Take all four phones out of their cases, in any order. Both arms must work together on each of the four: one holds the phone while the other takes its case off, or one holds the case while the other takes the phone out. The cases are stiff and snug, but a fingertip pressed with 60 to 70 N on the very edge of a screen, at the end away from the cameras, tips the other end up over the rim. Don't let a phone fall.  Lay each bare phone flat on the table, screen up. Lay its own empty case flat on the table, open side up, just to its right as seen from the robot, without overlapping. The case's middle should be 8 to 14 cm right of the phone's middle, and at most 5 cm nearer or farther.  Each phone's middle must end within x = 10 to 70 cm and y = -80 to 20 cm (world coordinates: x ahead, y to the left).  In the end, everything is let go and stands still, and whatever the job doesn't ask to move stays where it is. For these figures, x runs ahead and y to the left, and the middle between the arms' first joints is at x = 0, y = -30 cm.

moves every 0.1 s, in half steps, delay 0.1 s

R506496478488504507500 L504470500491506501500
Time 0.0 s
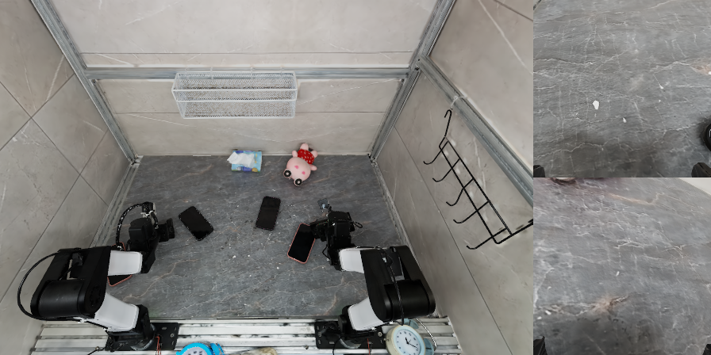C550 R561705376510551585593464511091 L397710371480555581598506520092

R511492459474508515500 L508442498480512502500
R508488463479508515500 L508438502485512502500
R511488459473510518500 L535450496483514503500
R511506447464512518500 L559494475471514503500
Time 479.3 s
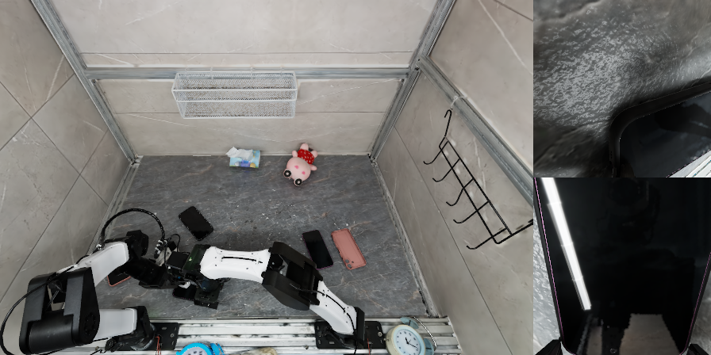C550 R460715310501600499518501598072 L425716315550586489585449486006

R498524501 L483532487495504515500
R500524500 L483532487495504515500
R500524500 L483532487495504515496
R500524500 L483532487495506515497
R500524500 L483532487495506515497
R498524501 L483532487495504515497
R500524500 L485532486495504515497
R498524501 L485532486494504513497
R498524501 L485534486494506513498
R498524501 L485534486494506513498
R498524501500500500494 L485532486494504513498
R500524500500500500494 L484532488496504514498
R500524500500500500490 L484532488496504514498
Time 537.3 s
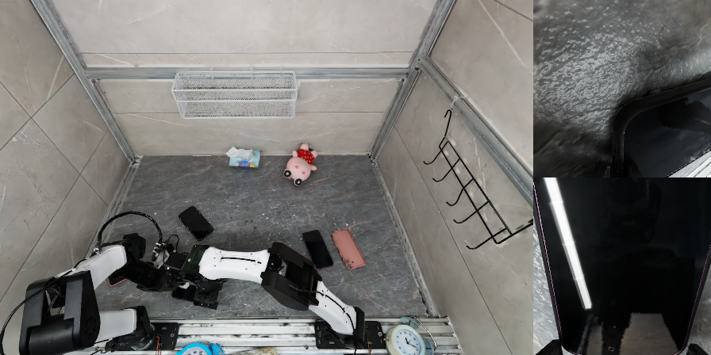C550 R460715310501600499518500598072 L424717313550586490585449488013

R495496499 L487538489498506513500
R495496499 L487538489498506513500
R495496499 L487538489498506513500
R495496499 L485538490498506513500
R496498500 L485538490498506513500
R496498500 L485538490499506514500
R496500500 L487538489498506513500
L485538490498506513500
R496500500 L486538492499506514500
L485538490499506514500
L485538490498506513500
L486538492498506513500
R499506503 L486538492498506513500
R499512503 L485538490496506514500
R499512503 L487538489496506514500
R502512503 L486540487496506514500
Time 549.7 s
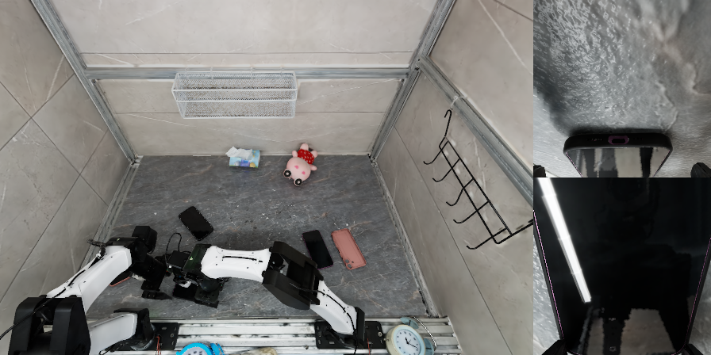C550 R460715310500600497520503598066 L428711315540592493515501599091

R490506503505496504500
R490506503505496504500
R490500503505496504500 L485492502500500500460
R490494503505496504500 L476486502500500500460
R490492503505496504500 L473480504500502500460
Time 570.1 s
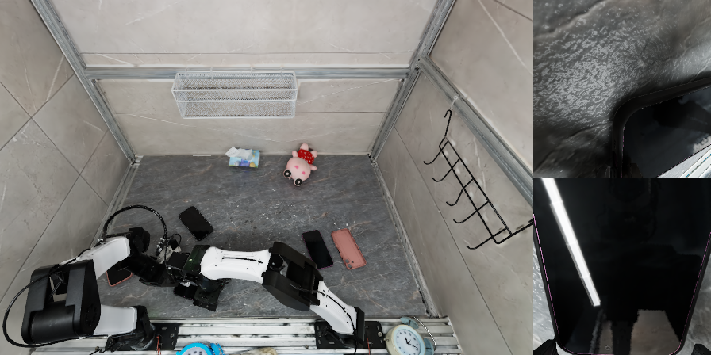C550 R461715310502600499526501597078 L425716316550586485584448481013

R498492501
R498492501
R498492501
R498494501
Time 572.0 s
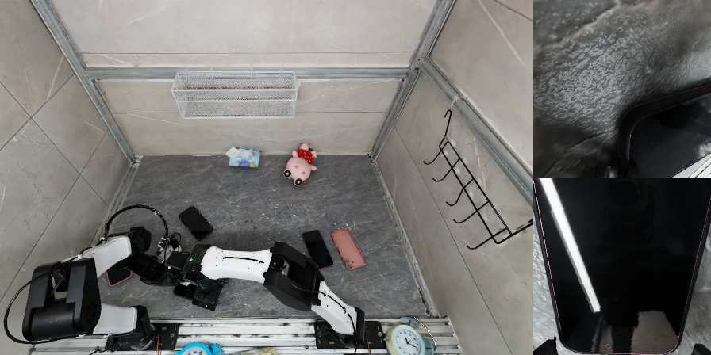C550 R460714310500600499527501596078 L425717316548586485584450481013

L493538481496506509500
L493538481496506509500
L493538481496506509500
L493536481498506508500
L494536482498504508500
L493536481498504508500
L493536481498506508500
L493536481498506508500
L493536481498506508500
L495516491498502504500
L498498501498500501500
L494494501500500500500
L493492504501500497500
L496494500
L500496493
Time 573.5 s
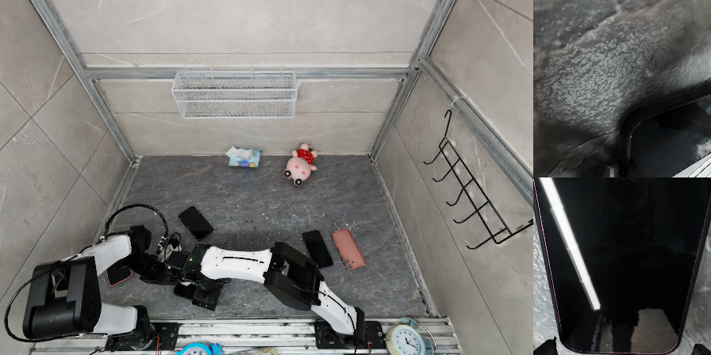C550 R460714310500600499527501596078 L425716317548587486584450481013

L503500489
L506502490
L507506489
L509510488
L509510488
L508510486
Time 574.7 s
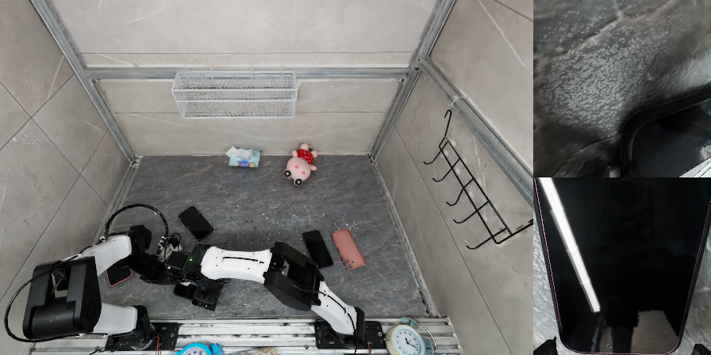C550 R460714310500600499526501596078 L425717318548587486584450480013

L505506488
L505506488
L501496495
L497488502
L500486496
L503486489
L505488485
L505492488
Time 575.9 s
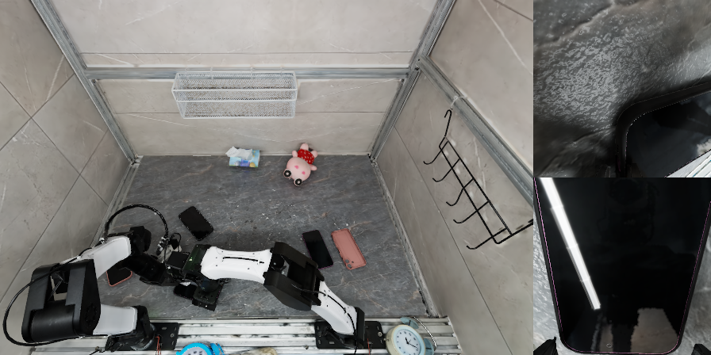C550 R460714310500600499526501596078 L425716316548586485584450480013

L504496495
L502496496
L502496496
L502496496
L502496496
L502498496
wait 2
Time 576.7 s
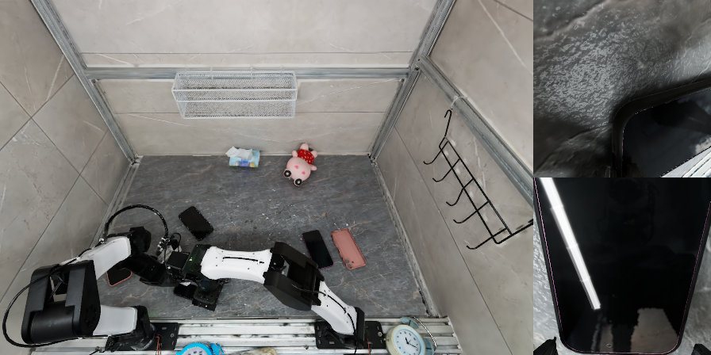C550 R460714310500600499526501596078 L425716316549586485584449481013

hold
hold
hold
L501502502
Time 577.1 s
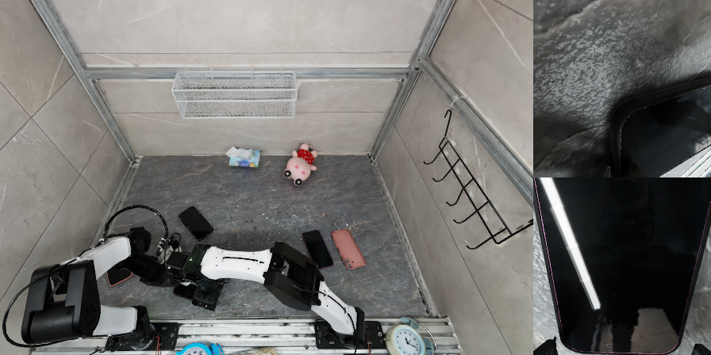C550 R460714310500600499526501596078 L426716315549586485584449480013

L503504501
L503506501
L503508501
L500514507504500502500
L496520514507500505500
L494522517509502507500
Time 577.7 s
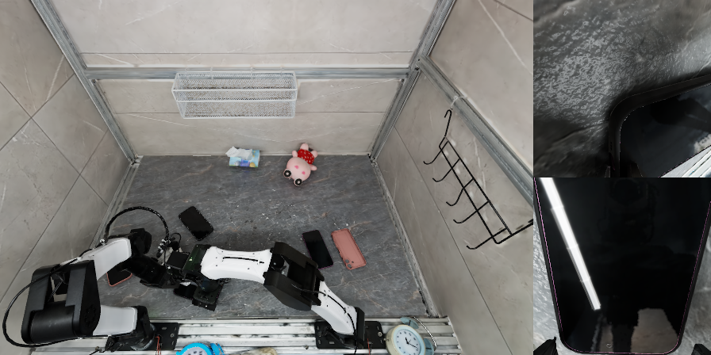C550 R460714310500600499526501596078 L426717314549586484583448481013

L494520517507502505500
L491526517509502507500
L491530519510502508500
L489536520511504510500
L488540523513504511500
L488540523513504511500
L488538523513504511500
L488538523513504511500
L488538523513504511500
L488538523513504511500
L488538523513504511500
L488538523513504511500
L488538523513504511500
L487546521513504514500
L482548520514506515500
L479550519513506518500
L474552522516508519500
L470550524517508520500
L467550526518508522487
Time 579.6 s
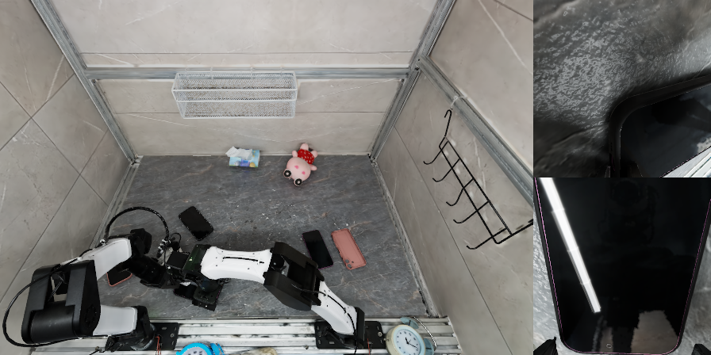C550 R460714310500600499526501596078 L426717315549586484583448480013

L466552529519508524487
L458558527517508529491
L460562523514508529500
L459564524515508530500
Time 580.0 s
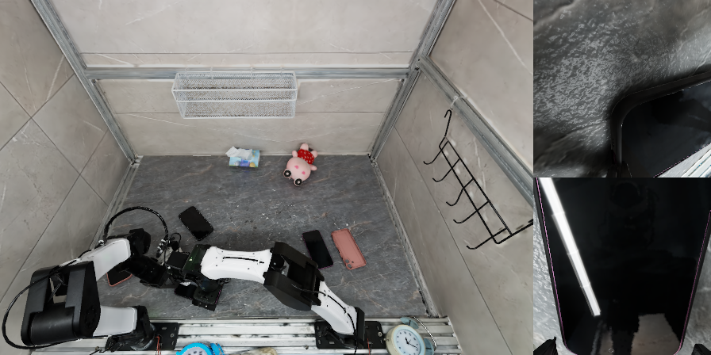C550 R460714310500600499526501596078 L426716315550585485583448479002

L461562520514508529500
L462556529519508528500
L460554530519508528500
L459554529519508528500
L459552529519508528500
L459552529516508528500
L459552529516508528500
L459550529516508528500
L460550526516508528500
L459550524516508528500
L459548524514508529500
L459548524514508529500
L458548523514508529500
L456546524514508529500
L456546524514508529500
L456546524514508529500
L458546523514510529500
L461538520512508525500
L464532518510508524500
L463528519510508524500
L462528518510508524500
L460526519510506524500
L460524519510508524500
L460524519510506524500
L500500500500500500500
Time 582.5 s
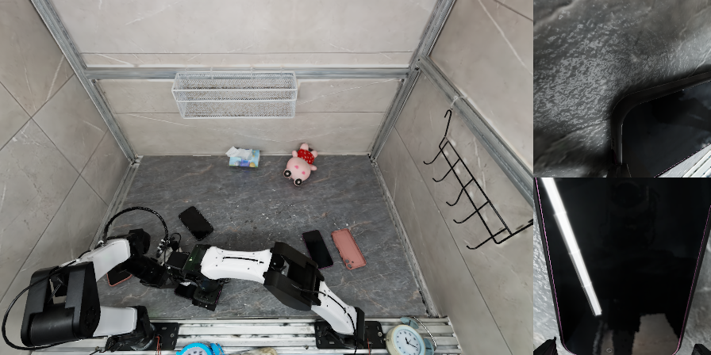C550 R460714310500600499526501596078 L426716315550585486582448478002

hold
L497502502
L497502502
L497502502
L497502502
L497504502
L497504502
L497502502
L497502502
L497502502
L497502502
L497502502
L497502502
L497502502
L497502502
L497502502
R503502498 L495498503499498503500
R505502497 L490492503496498505500
R505502497 L490492503496498505500
R510502494 L492492502498498504514
R512504493 L493494504498498504513
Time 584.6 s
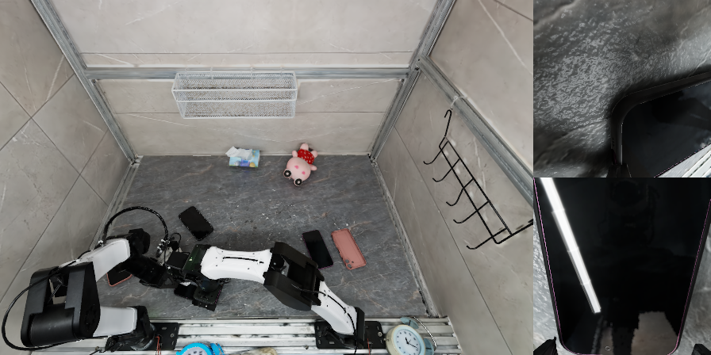C550 R460714310500600499526501596078 L425716315549586486583448478003

R512502493 L495494503498498501509
R507498496 L500494504
R505496497 L503492505
R505496497 L505492504
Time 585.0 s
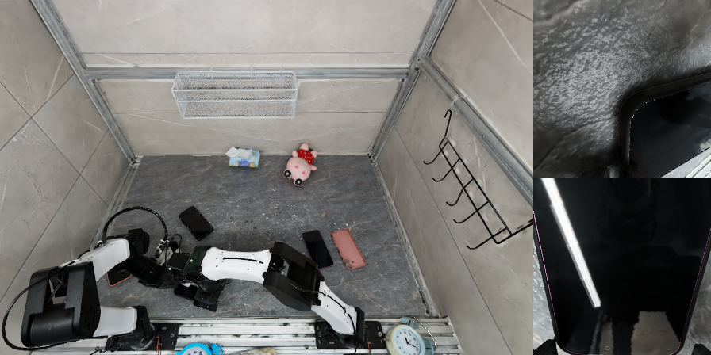C550 R461715309501600499526501596078 L424716315548587485584450478013

R505494497 L505492504
R505496497 L504492502
R505496497 L505492504
R503494498 L505492504
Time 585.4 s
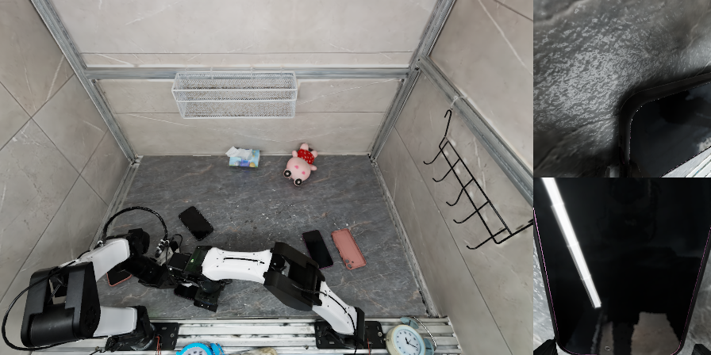C550 R461715309500600499526501596078 L424716315548587486584450478013

R501496497 L504494502
R501496497 L504496500
R501496497 L503498498
R501496497 L503498498
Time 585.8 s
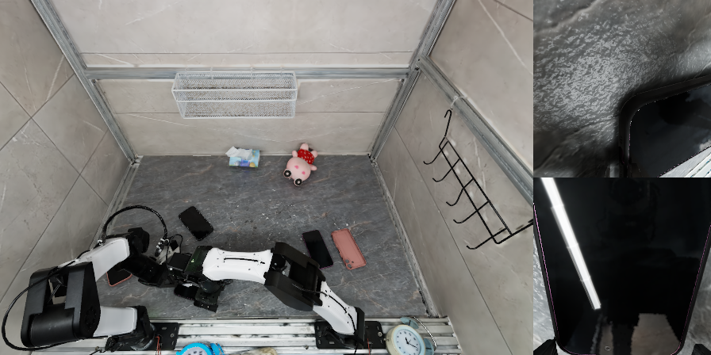C550 R461715309500600499526501596078 L424716315548587486584450479013

R501496497 L504498500
R502496499 L503498501
R502496499
hold
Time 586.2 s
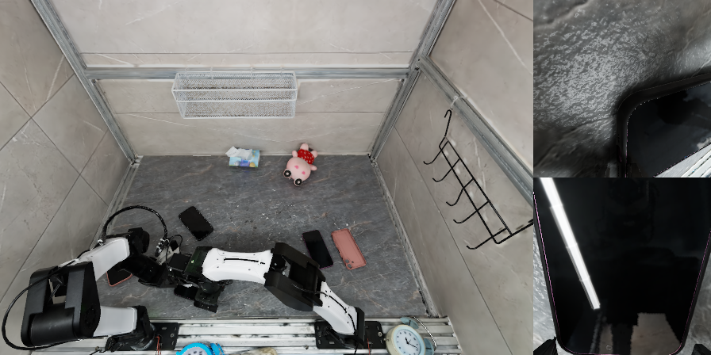C550 R461715309500600500526500597078 L425716315548586485584449479013

R499496503
R498496504
R498496504
R498496504
R498496504
R498496504
R498496504
R498498501
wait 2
L504502502
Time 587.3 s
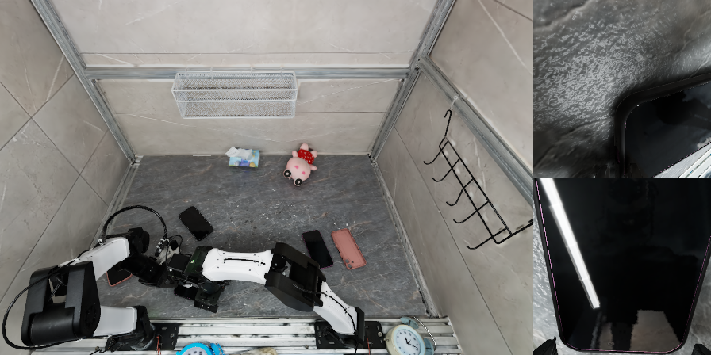C550 R461715309500600500526500597078 L425716315549586485583449479013

L505504504
L506506503
L506508506
L503516510504500502500
L499522510505500504500
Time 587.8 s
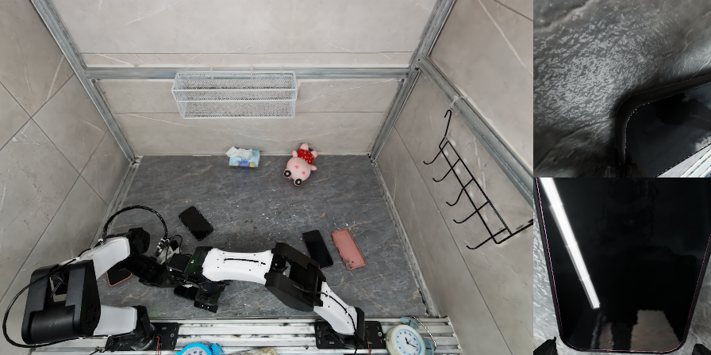C550 R461715309500600500526500597078 L425716315549586485583449480013

L497524511506502506500
L497522506506502506500
L497526506507502508500
L495532507508502509500
L494538510509504511500
L493540511511504510500
L493540511511504510500
L493540511511504510500
L493540511511504510500
L493540511511504510500
L493538511511504510500
L493538511511504510500
L493540511511504510500
L493540511511504510500
L491544512512504512500
L489550513513506514500
L487556514513506514500
L486560515514508515500
L484564516516508516500
L481568518517510518500
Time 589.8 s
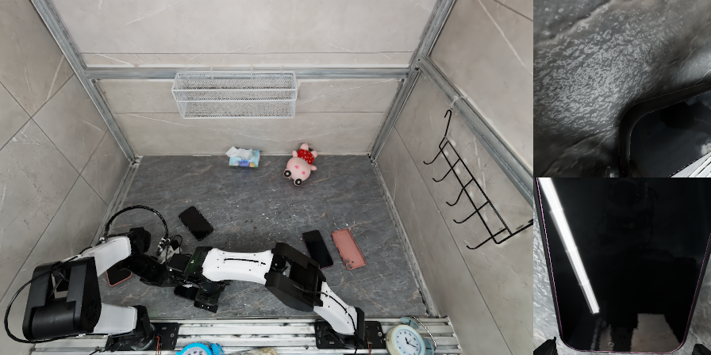C550 R461715309500600500526500597078 L425717316549586485583449479013

L481566523520510518500
L481566523520508518500
L482566524520508518500
L482566524520508518500
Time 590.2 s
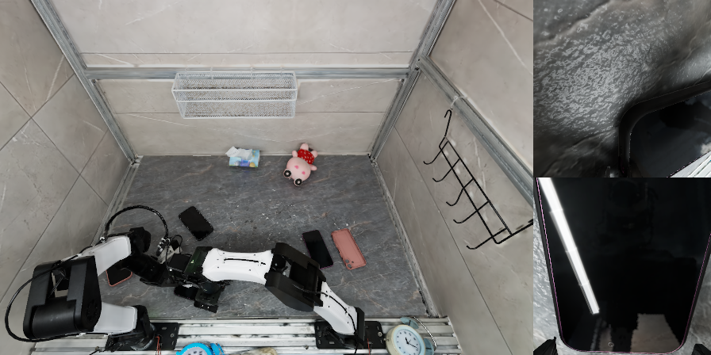C550 R461715309500600500526500597078 L425717316550585485583448479013

L481566523520508518500
L481566523520508518500
L481566523520508518500
L481566523518508519500
L500500500500500500500
hold
L500504496
L500506496
L500508496
L493534504507506508500
L486562513514510515500
L485582518518510519500
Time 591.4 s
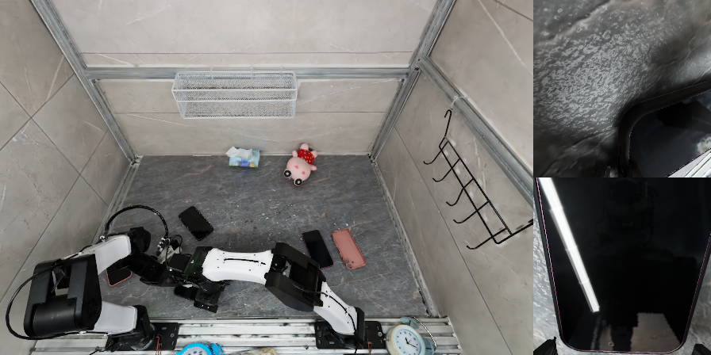C550 R461715309500600500526500597078 L425717316550585484583447480013

L478592522523512524500
L474586531526512524500
L476584530526512524500
L476584530526512524500
L474582531526512524500
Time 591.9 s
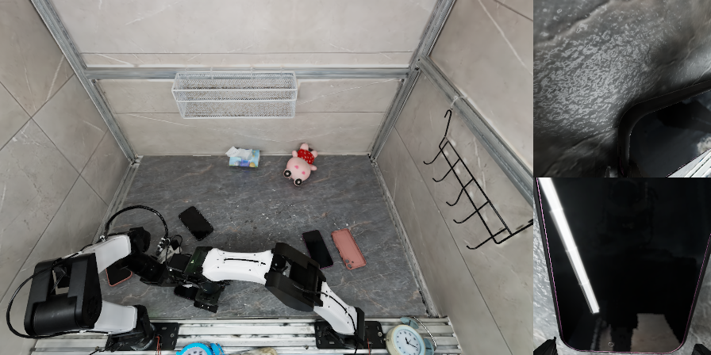C550 R461715309500600500526500597078 L425717316551585484582447480013

L474582531526512524500
L474580531526512524500
L473580530526510524500
L473578530526510524500
L472578531526510524500
L472578531526510524500
L472576531526510524500
L474564527522510522500
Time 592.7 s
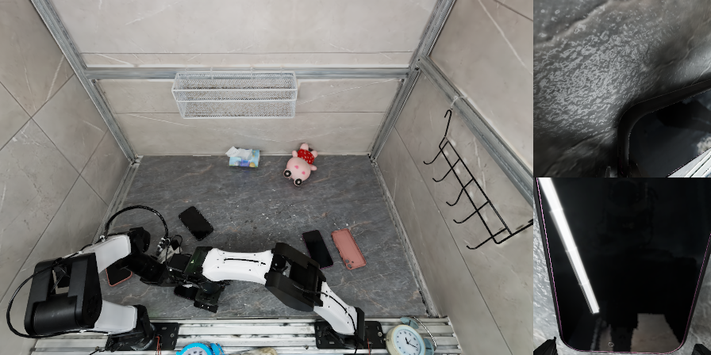C550 R461715309500600500526500597078 L425717316551584484582447479013

L478552522519508521500
L478552522519508521500
L475548524519508521500
L473544521518508519500
L472540519517508520500
L500500500500500500500
hold
L497500499
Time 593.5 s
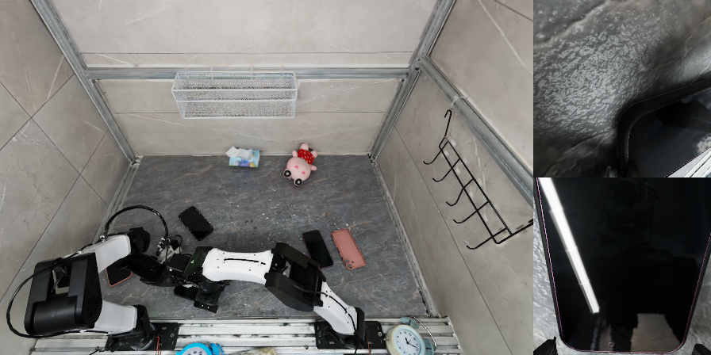C550 R461715309500600500526500597078 L425717316551585484582447479013

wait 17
R496500500500502500494
R493500500500502500494
R491500501
R491498501
R492498502
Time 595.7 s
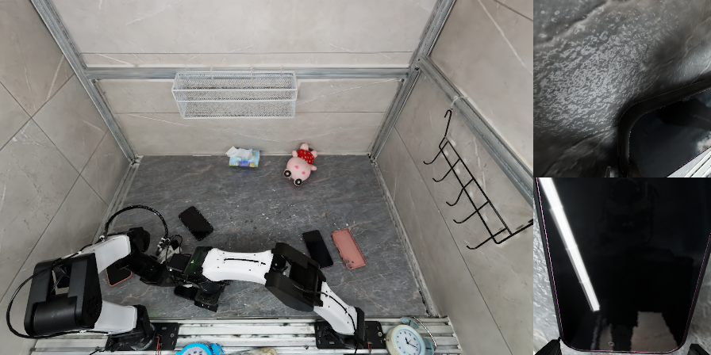C550 R461715309500600500526500596073 L425717316551585484582447479013

R494500501
R494500501
R494500501
R494502501
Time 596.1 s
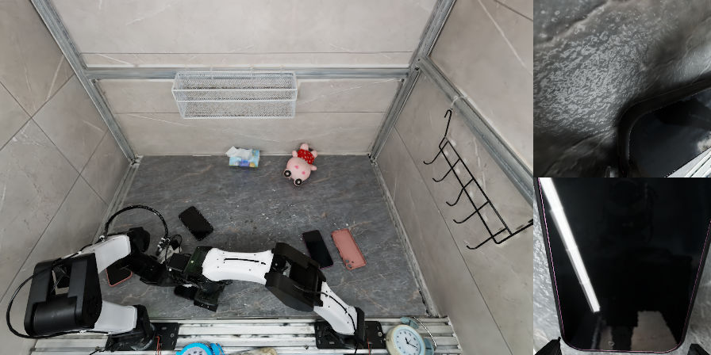C550 R461714309499600500527500596073 L425717316551585484582447479013

R498506501
R503510501
R504510500
R502510499
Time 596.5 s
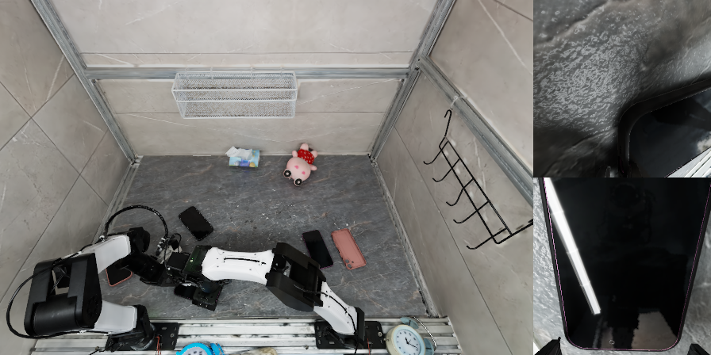C550 R460713309498600500527500596073 L425717316551585484582447479013

R502510499
R502510499
R500506500
hold
hold
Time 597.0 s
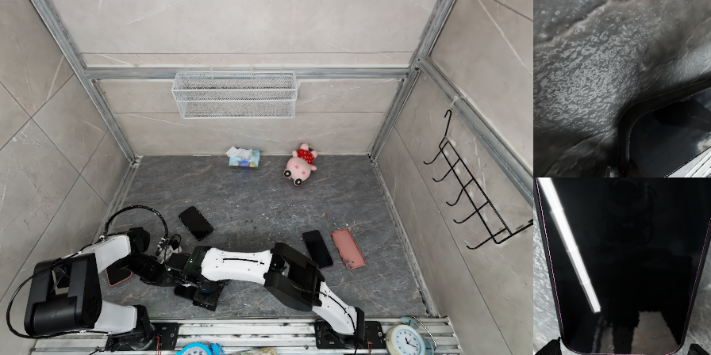C550 R460714309500600500527500596073 L425717316551585484582447479013

hold
hold
R499500498500498500505
R501500497500500500506
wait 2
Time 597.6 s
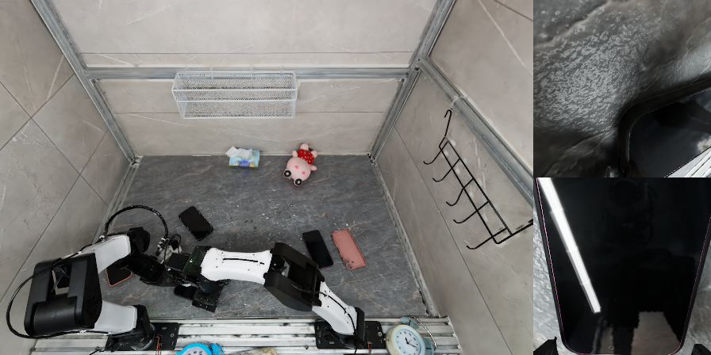C550 R460714309500600500527500596078 L425717316551585484582447479013

R502500499500500500493
R502500499500500500493
R502500499500500500495
hold
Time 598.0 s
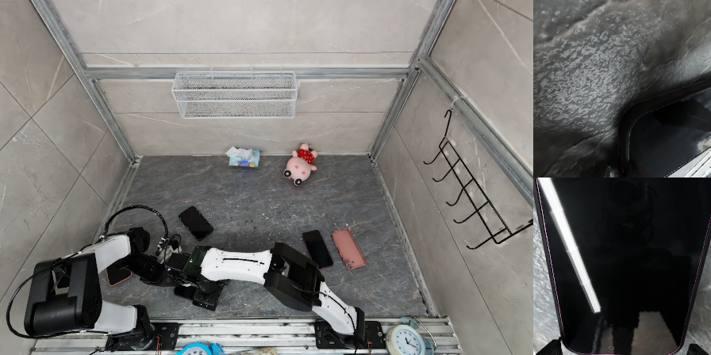C550 R460714309500600500527500596072 L425717316551585484582447479013

hold
hold
hold
hold
hold
hold
R501500497
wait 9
R499498498
hold
hold
hold
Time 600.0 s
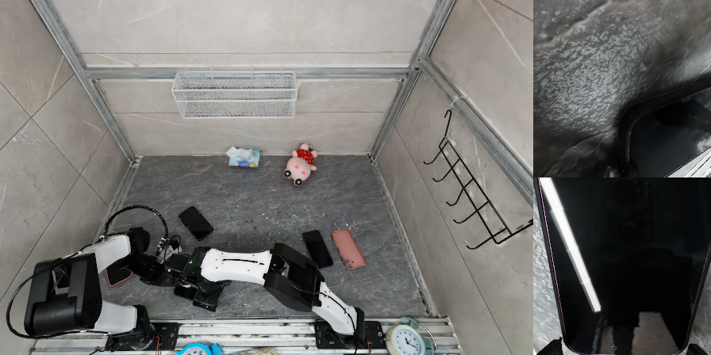C550 R460715308500600500527500596071 L425717316551585484582447479013

hold
hold
R499498503
R500498504
R500498504
R500498504
R500498504
R500498504
R500498504
hold
hold
R499498503
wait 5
R499498503
R499498505
R500500504
R500500504
R499498503
hold
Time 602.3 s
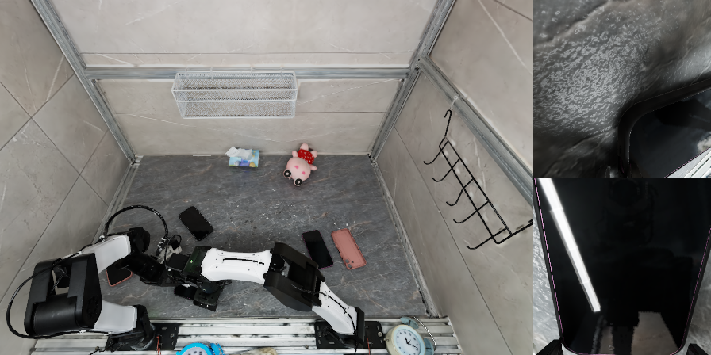C550 R461715309500600499527500596071 L425717316551585484582447479013

hold
R498500501500500500510
R498500501500500500510
R498500501500500500506
hold
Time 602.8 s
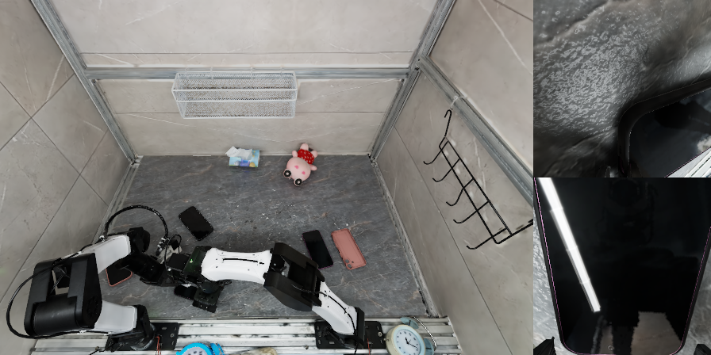C550 R461715309500600499527500596080 L425717316551585484582447479013

hold
hold
R498498501500500500493
R498500501500500500493
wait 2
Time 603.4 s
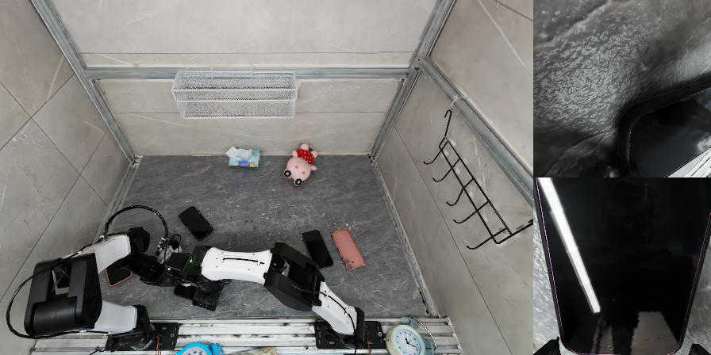C550 R460714309500600500527500596074 L425717316551585484582447479013

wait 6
R502506499
R500510500
R500510500
R500512500
R502514499
R503518498
R505520497
R508524498500500496500
R508524498
R508522498
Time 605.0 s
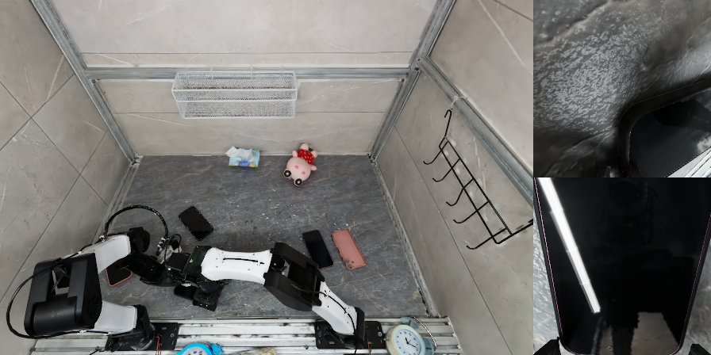C550 R460715309500600500527500596074 L425717316551585484582447479013

R508522498
R508522498
R508522498
R508522498
R508520498
R505516497
R506516499
R504514495
R505514493
R504514491
R506514494
R506514494
R506514494
R506514494
R506514494
R506514494
R506514494
R506514494
R506514494
R506514494
R506514494
R506510494
R505506493
R505506493
R505506493
R505506493
R505506493
R505506493
R505506493
R505506493
R505506493
R505506493
R505506493
R505506493
R505506493
R505506493500500496506
R505506493500500496506
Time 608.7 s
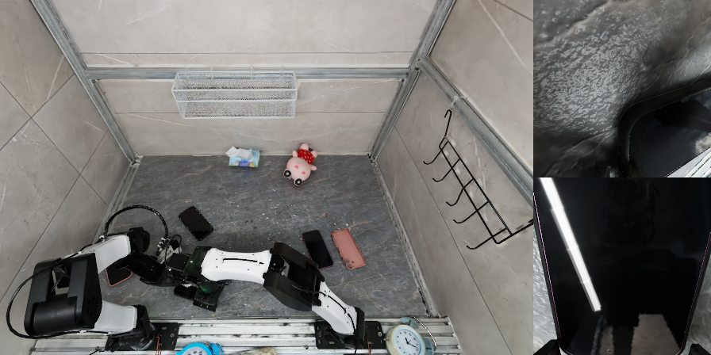C550 R460715309500600500527500596076 L425717316551585484582447479013

R505506493
R504506491
R503506489
R503506489
R503506489498500497495
R503506489498500497495
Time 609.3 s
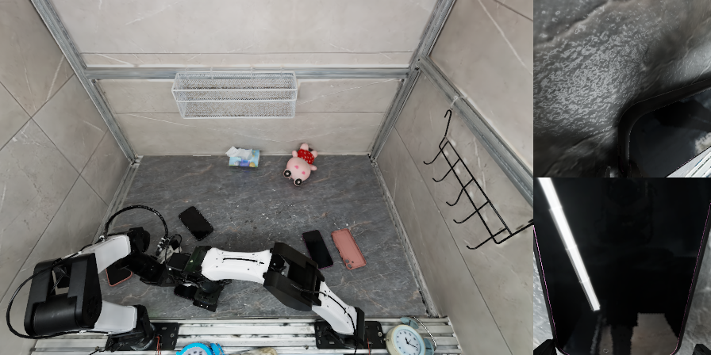C550 R461715310500600500527500596078 L425717316551585484582447479013

R504506491
R502506492
R502506492
R500506493
R501506495
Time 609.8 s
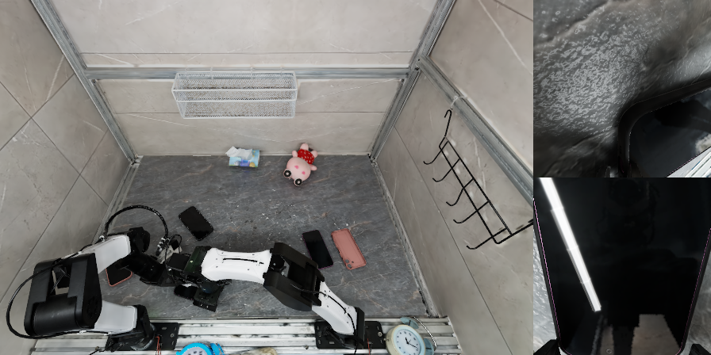C550 R460715309500600500527500596075 L425717316551585484582447479013

R501506495
R501506495
R501506495
R501506495
R501506495
R501506495
R501506495
R500502500
R499498503500500500500
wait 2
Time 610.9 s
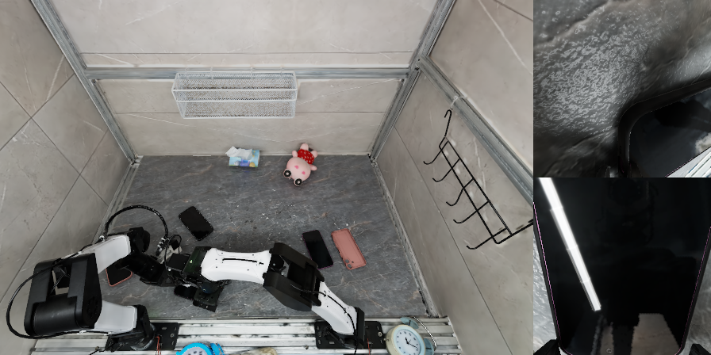C550 R460715309500600500527500596075 L425717316551585484582447479013

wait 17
R499496503
R499492503
R499492503
R499492503
R499494503
R499492503
R499494503
R499494503
R499494503
R499494503
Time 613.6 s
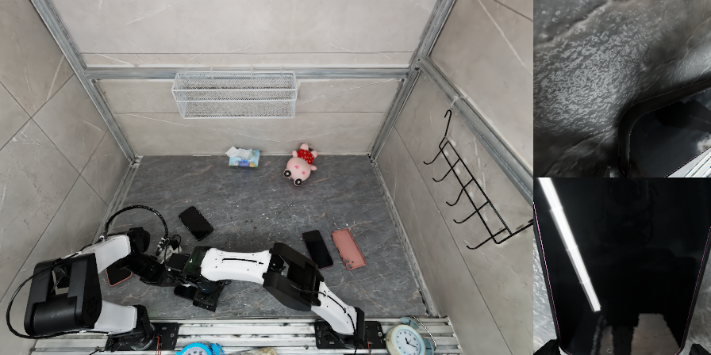C550 R460715309501600500527500596075 L425717316551585484582447479013

R499494503
R497494502
R497494502
R495494503
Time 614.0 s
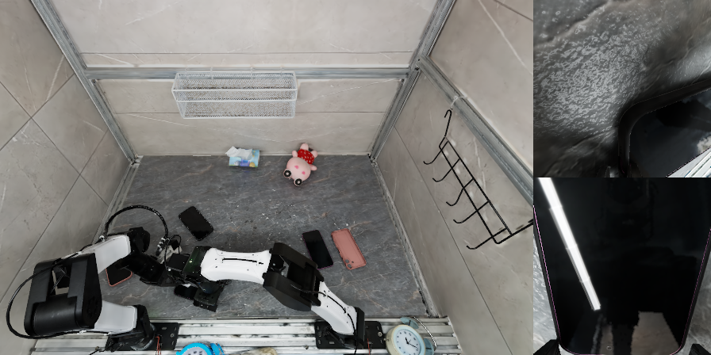C550 R461715309501600499527500596075 L425717316551585484582447479013

R495496503
R495496503
R496496500
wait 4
R498498501501500502508
R498498501501500502508
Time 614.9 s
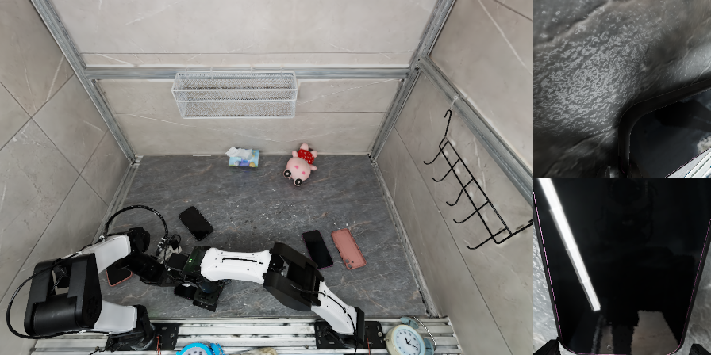C550 R461715309501600500527500596077 L425717316551585484582447479013

R500498500501500502505
hold
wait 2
R503498501500500500495
R503498501500500500495
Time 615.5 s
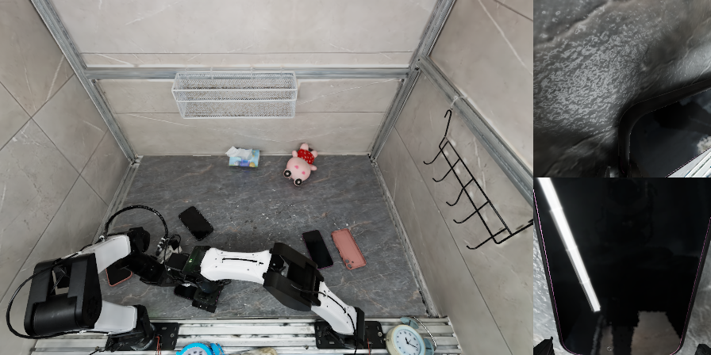C550 R460715309501600500527500596081 L425717316551585484582447479013

R504498500500500500495
hold
hold
R500496500
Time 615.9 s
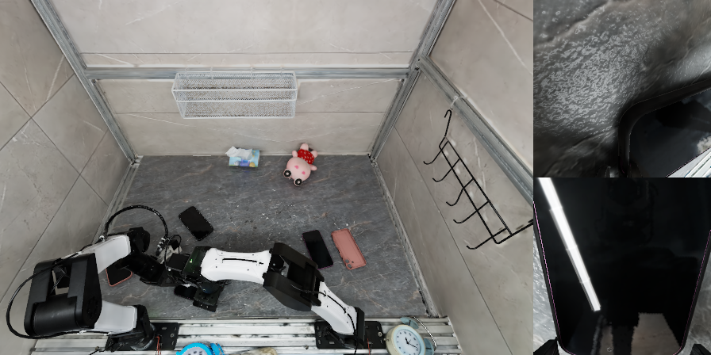C550 R461715309501600500527500596076 L425717316551585484582447479013

R500496500
R500496500
R500496500
R500496500
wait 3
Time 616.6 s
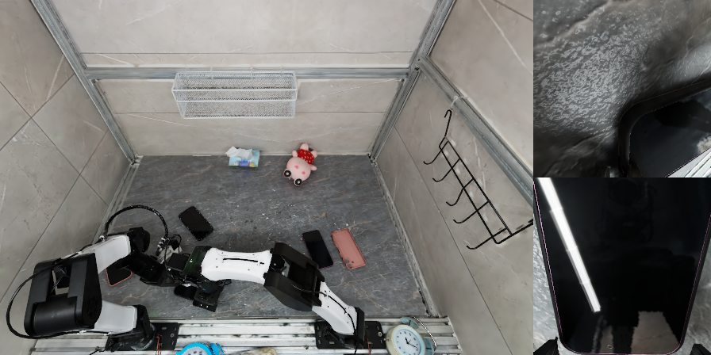C550 R461714309500600500527500596076 L425717316551585484582447479013

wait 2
R500504500
R500508500
R500510500
R498508501
R498508501
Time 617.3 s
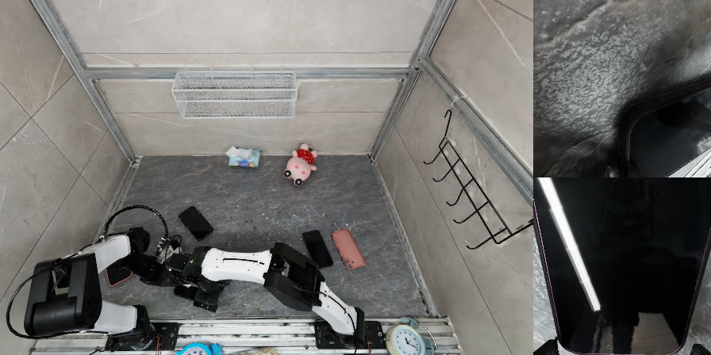C550 R461715309501600500527500596076 L425717316551585484582447479013

R498510501
R498512501
R500514500499500498500
R500514500
